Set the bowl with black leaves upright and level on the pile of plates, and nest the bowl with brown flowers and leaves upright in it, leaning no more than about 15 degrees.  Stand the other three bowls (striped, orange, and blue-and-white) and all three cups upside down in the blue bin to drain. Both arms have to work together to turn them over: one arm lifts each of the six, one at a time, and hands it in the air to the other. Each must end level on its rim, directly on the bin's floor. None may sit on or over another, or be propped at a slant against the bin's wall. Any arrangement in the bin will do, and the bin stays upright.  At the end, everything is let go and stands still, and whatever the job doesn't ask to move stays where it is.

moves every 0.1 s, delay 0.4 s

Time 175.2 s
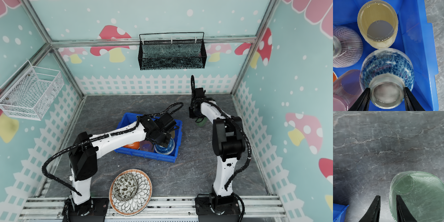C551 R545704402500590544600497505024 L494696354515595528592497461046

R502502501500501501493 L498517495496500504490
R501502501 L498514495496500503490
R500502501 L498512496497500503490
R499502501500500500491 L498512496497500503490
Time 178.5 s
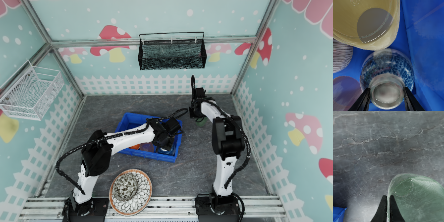C551 R545705403501590544600497504004 L496706354510596524592500460046

L497504497498500501510
L499501498499500501507
hold
L500498501
L500498501
R500491499502500501496 L501488502502501498500
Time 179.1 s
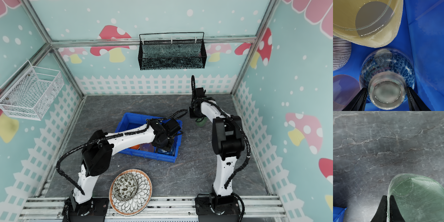C551 R545705403501590544600497504004 L496708353509597522592500461056

R500482498504500501496 L501477502504501496500
R499467495507500504496 L501460503506500491500
R498452493511500506496 L501443504508499486500
R495444488512501512496 L500432506508496479500
R494445485512502518496 L502423513510493472500
R492455482509502522496 L503424518510490468500
R489464480507502525496 L502430523509487466500
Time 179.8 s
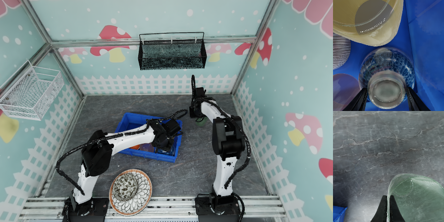C551 R545701403500589546600498503004 L494707351508598520592500461056

R485467481507501526496 L502436525508486465500
R482465481508501527496 L503439523507486464500
R480462483508500528496 L505439523507486463536
R479459484509499529496 L506436524508487462536
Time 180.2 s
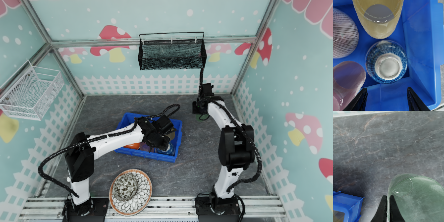C551 R545687399490583555599512500004 L491696350522595522593487465056

R478459485508498529496 L506435525509488461519
R476461484507497529496 L505434525510488461500
R474462483506496529496 L504434525510489461500
R472462482506495529496 L503433525511490460500
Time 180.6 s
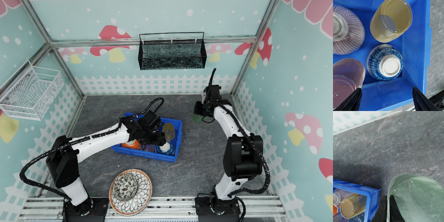C551 R541680393473577558594535497004 L487690352538590524592466480082

R471463481506495529496 L503432525511491460500
R470463481506494529496 L501430524512491460500
R469463480506493529496 L501428524513492459500
R469464481506492529496 L500427523514493459500
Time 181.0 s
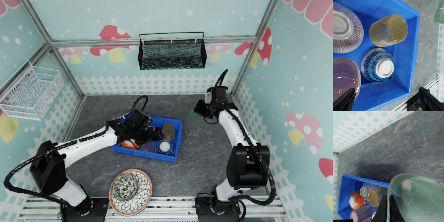C551 R536671388456566560581558496004 L484687354555579527583445494091

R476470486506493522496 L503430521515495467500
R475471485506492521496 L502428520516496468500
R473471484506491522496 L500425519517496467500
R468472479505490525496 L493427519517496465500
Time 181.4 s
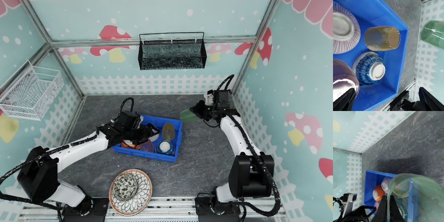C551 R529664383440553560564577497004 L480684357570564532566425506091

R464470476505488526496 L491426519517496464500
R472472482506490520497 L495427516519498471500
R482473488508492513496 L500428512520500478500
R482474487508492513496 L499428511520500477500
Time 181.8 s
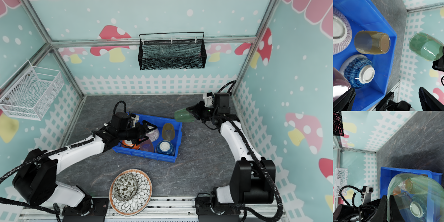C551 R523661379429540558547588496004 L479681359579549536549413512091

R477476481506490516497 L494431512519499475500
R478480480506490514497 L492436511518498477500
R479478481506490514497 L494439510517499478500
R481475482507491513497 L497440509517500479500
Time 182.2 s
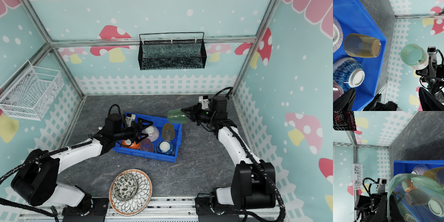C551 R517657376421527555530595496004 L477677362585535539532406514091

R481476481507490513497 L497443509517500480500
R484478482507491511497 L496446508517499483500
R488479484508493508497 L499447506517500485500
R490482486508494506497 L501448505517501488500
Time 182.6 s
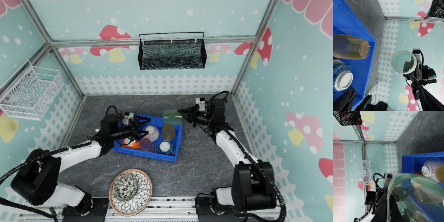C551 R511655373415517550516599495004 L476672364589521542517402513091

R491484486507494505497 L503451504517501489500
R491486486507494505497 L505451504517501490500
R492487486506494505497 L507449504518501490500
R493489487506495504497 L505448504518501490500
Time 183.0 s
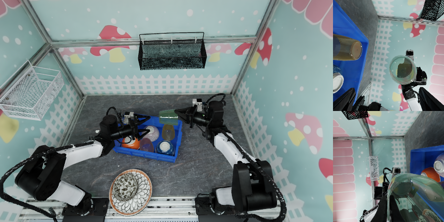C551 R508652371412510547508600495004 L477670365590515542510401514091

R494490489506496502497 L504446505518501490500
R495492490507496501497 L501444506519500490500
R496493490507496501497 L501443506519500490500
R496493490507496501497 L500444505519500491500
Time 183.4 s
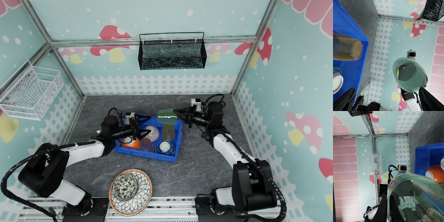C551 R506650370411506545504600496004 L478672365590515541509402515091

R496494490506497500497 L500445505519500491500
R497494492505497500497 L500449504518500491500
R498494494505498500497 L498459501515500493500
R500495496504499500497 L498469499511500495500
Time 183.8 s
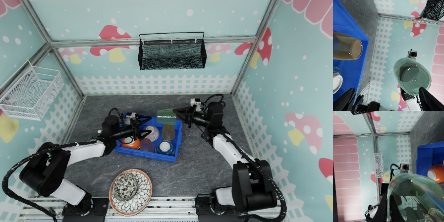C551 R506650369410504544503600496004 L479672366591514540509402515091

R500498498 L498479499508500496500
L499489500505499498500
L500498501
L499502501
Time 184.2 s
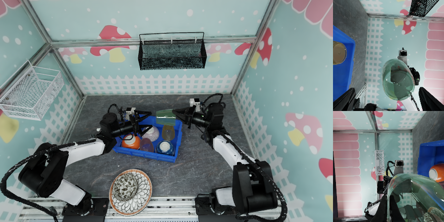C551 R505648367409502542502600500004 L480662367591505540503400505091

L499503501
L499503501
L500503501
L500503500
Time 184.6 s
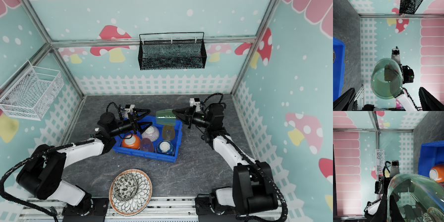C551 R505648367409501541502600502004 L480657366592499540500400498091

L499503501
L499503501
L499503501
L500503500
L504503499499501501500
L508502499499502502500
L513502499499504502500
L519500500499505502500
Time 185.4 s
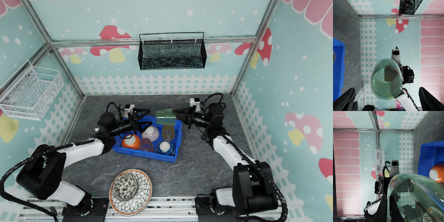C551 R505648367409501541502600502004 L480657367591499541500400498091

L517501501499504501500
L517506502498504501500
L516511503497504502500
L516510503497504502500
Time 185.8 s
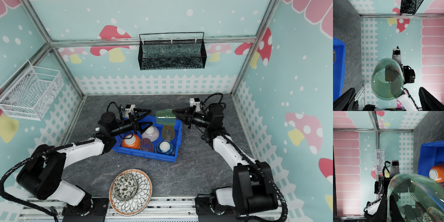C551 R505648367409501541502600502004 L481657366592500540501400498091

L515507503498503501500
L513507502498503501500
L514508502498503501500
L514507503498503501500
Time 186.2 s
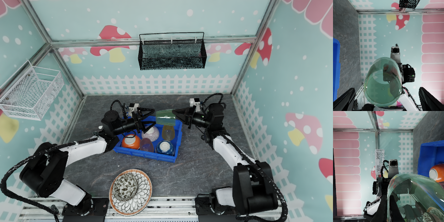C551 R505648367409502541502600501004 L485656366593500537501400497091

L513507503499503501500
L510506503499502501488
L507507502498502501488
L506507502498502501493
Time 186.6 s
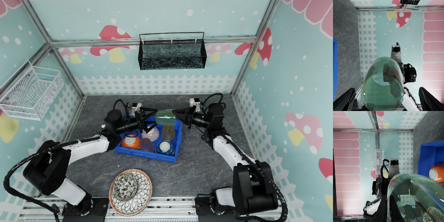C551 R505648367409502541502600501004 L488656366594500534501400497091

L506507502
L506507502
L506507502
L505507502498501501487
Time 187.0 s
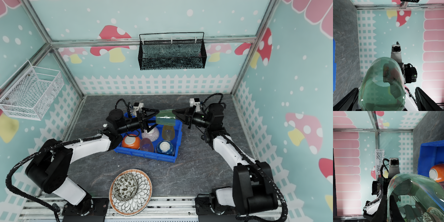C551 R505648367409502541502600501004 L490656366594500533501400497080

L503505500499501501487
L501502500499501500493
hold
hold
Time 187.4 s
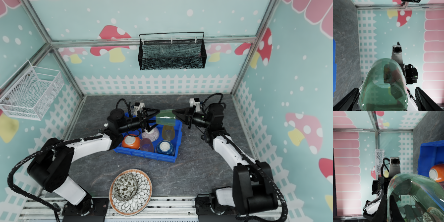C551 R505648367409502541502600501004 L490657367594501533502400498077

hold
L500499499500500500490
L500499500500500500490
L499500500500500500494
L500500500500500500494
L500500500500500500494
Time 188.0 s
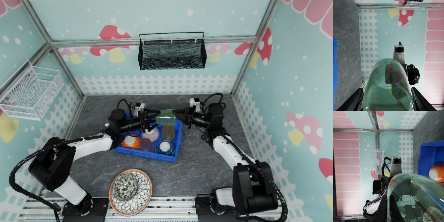C551 R505648367409502541502600501004 L491658367595502533502400499066

L500500500500500500504
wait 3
R500499500500500500521
R500499500500500500521
R500499501500500500515
R500499500
hold
hold
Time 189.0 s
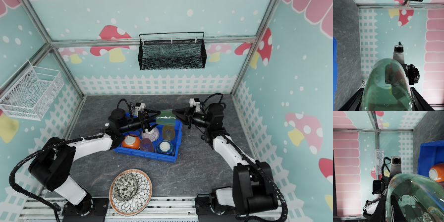C551 R505648367409502541502600501016 L491658367595502532503400499064

R505499498501502500500 L496500501501498502500
R510499496501503500500 L491500503501496505500
R523500491502507500500 L483502506501493511500
R533503487503510500500 L476502507502490516500
R543503488503511500500 L469504511502486521500
R545503490502509500500 L465505514502485523500
R530507495500505500500 L474503511502489518500
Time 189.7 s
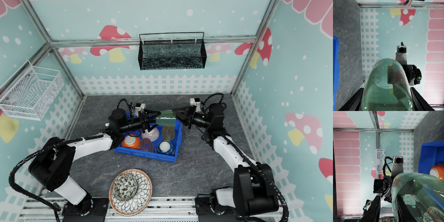C551 R506647366409501542502600502024 L491659367595504532505400499064

R529511496 L474504509502490519500
R532512496497498500500 L472506509502489521500
R528511497497498500500 L475503506502491517500
R520512498496497500500 L472499507504491518500
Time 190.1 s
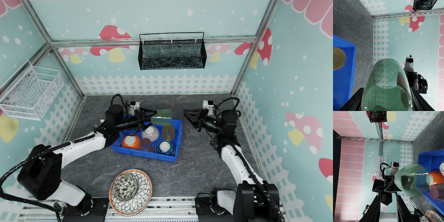C551 R519645363416498554503600508024 L484659369589520541522402500064

R511511497496495500500 L469499508504491521500
R509510498496497500500 L466499509504490524500
R507508500497499500500 L463498509504490526500
R503507501497499501500 L462501508503491528500
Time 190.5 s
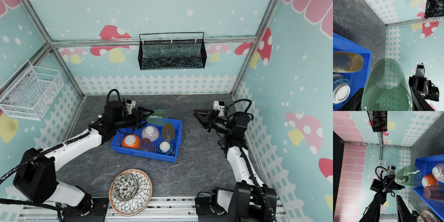C551 R529645362417498555503600509024 L478662371580536547540408502064

R503507502497499501500 L460503507501491529500
R504507502497500501500 L459506507500492530500
R504508502497500501500 L459511507499492531500
R503507502497500501500 L460517507497493532500
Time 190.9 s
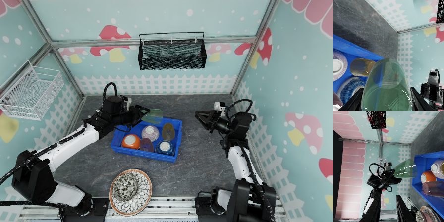C551 R531646362416498554503600508024 L472662375569549553556417504064

R502505501 L460520506495494532500
R501504500 L460520505495495532500
R500503500 L459518505495495532500
R500502500 L467514502496496525500
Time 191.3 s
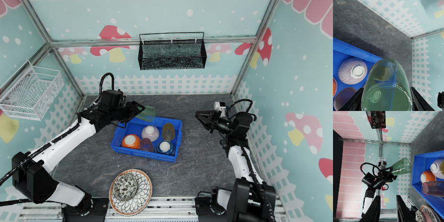C551 R531646362415499553503600508024 L463660378552562558574433505064

R500503500 L470515501495496523500
R500502500 L472516500495497521500
R500502500 L474516502495497520500
L478513500496497517500
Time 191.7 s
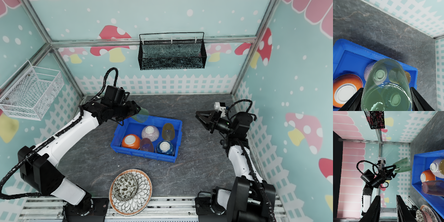C551 R532647362415499553503600507024 L456663380532575558589455510064

L483512499497497513500
L486510498497497511500
L489511499497498510500
L490512500497498509500
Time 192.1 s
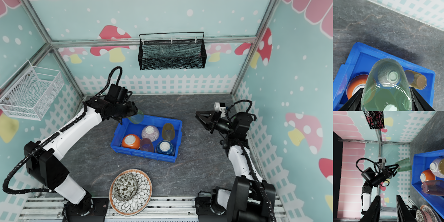C551 R532647362415499553502600506024 L451667382519581555595470512064

L490512499497498509500
L491509498497498508500
L492506497498498507500
L492503497498498506500
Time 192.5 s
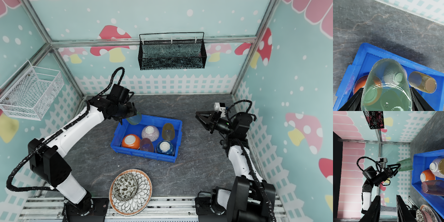C551 R532647362415499553502600506024 L449670383513583554596476514064

L492502496499499505500
L492502496499499505500
L492503496499499505500
L493503496499499505500
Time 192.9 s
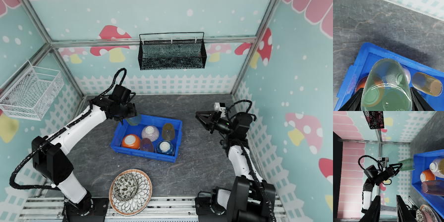C551 R532647362415499553502600506024 L449672383510585552597480515064

L495502497499499503500
L497502497
L499501499
hold
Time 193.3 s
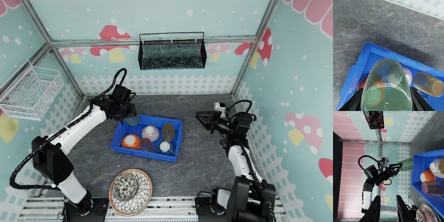C551 R532647362415499553502600506024 L448672383507585552597482516064

hold
hold
L502510501497500501500
L504519502495500502500
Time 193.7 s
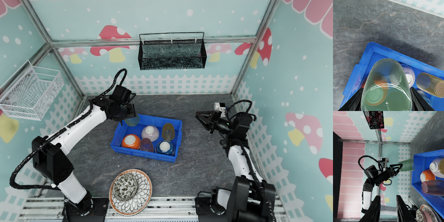C551 R532647362415499553502600506024 L447672382505585552597484516064

L505533505491500503500
L505542508489499504500
L503544511489499504500
L501540512491498504500
L500525510494498502500
L498520510496498501500
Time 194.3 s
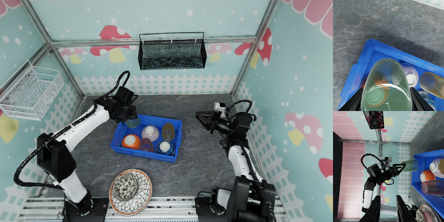C551 R532647362415499553502600506024 L448679383503588547598488517064

L496517511497497501500
L494518511496497501500
L494519511496497501500
L495518509496497501500
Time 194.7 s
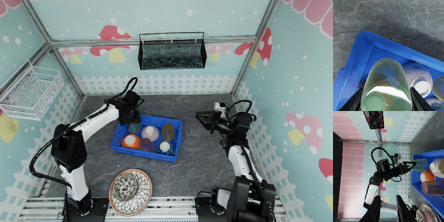C551 R532647362415499553502600506024 L449692385498593537598495518064

L496515507497497500500
L497514505497498500500
L497512505497498500500
L498512505497498500500
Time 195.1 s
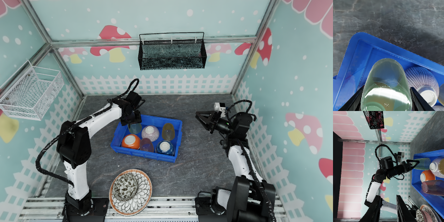C551 R532647362415499553502600506024 L448697388496594534598498519064

L498512505497498500500
L498511504497498500500
L497508503498498500500
L497505503
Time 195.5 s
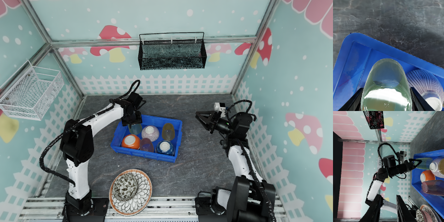C551 R532647362415499553502600506024 L449701389495595532598499519064

L496505502
L497505501
L496505502
L496505502
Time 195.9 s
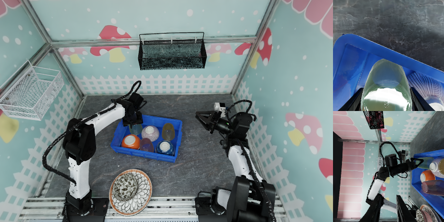C551 R532647362415499553502600506024 L449702389494595531598500519064

L497505501
L497505500
L498505499
L498505498
L499505498
L499504498
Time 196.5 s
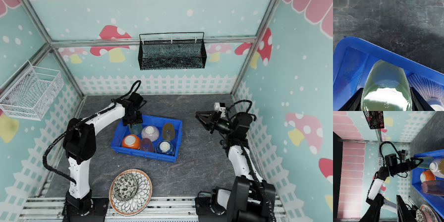C551 R532647362415499553502600506024 L449702390494595531598499520064

L499504498
L499504498
L499504498
L499504498
L499504498
L499504498
L499504498498500500514
L499504498498500500510
L499502498499500500506
L503491499
L505486500503502499500
L505486500503502499500
